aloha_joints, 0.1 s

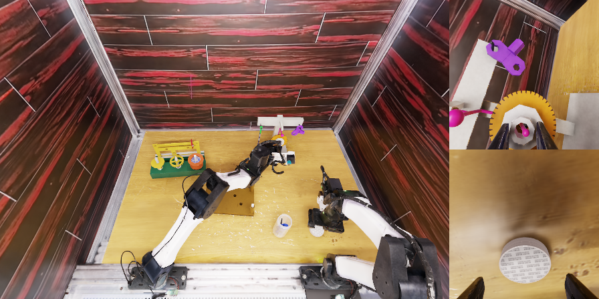R joints -2 71 36 -55 -1 9, 166 -307 42, 0 1 -100, -19 -98 -1, 75. L joints -45 143 103 36 -5 66, 499 -181 152, 76 -65 -8, -31 -25 -92, 22. Camera -124 62 885, 63 0 -77, 0 -100 -1
[-0.793, 2.498, 1.792, 0.625, -0.079, 1.151, 0.24, -0.031, 1.241, 0.621, -0.964, -0.011, 0.150, 0.80]

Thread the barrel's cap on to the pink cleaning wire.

[-0.785, 2.519, 1.820, 0.613, -0.069, 1.153, 0.00, -0.031, 1.241, 0.621, -0.964, -0.011, 0.150, 0.79]
